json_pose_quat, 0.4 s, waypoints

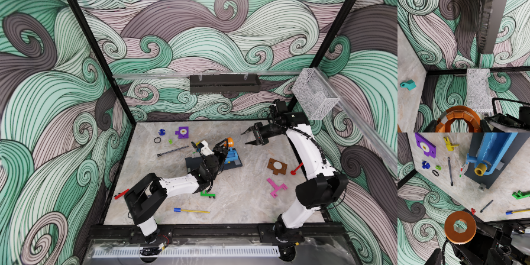R 351 -150 293, 19 71 -68, -79 -31 -54, 43. L 348 -58 259, 89 -46 1, -3 -2 100, 41. Camera -114 61 905, 64 1 -77, -1 -100 -2
{"right": {"position": [0.351, -0.150, 0.293], "rotation": [0.388, -0.802, 0.444, 0.096], "gripper": 0.043}, "left": {"position": [0.348, -0.058, 0.259], "rotation": [0.602, 0.606, 0.355, 0.381], "gripper": 0.041}}

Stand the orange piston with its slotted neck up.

{"right": {"position": [0.321, -0.281, 0.242], "rotation": [0.185, -0.880, 0.435, -0.047], "gripper": 0.030}, "left": {"position": [0.305, -0.066, 0.214], "rotation": [0.433, 0.756, 0.268, 0.411], "gripper": 0.034}}
